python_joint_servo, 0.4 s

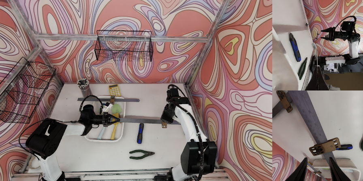R joints 1 90 79 -65 -4 116, 329 -289 167, 22 7 -97, -89 43 -17, 50. L joints -22 110 46 50 68 -67, 320 7 152, 0 -100 -9, -17 -8 98, 1. Camera -77 -74 910, 64 -4 -76, -3 -100 3
right.servo_j([0.012, 1.577, 1.378, -1.142, -0.068, 2.026])
right.gripper.move(0.050)
left.servo_j([-0.376, 1.926, 0.807, 0.879, 1.180, -1.176])
left.gripper.move(0.001)

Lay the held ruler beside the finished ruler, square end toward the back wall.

right.servo_j([0.014, 1.548, 1.402, -1.205, -0.128, 1.242])
right.gripper.move(0.052)
left.servo_j([-0.376, 1.921, 0.811, 0.858, 1.192, -1.145])
left.gripper.move(0.000)
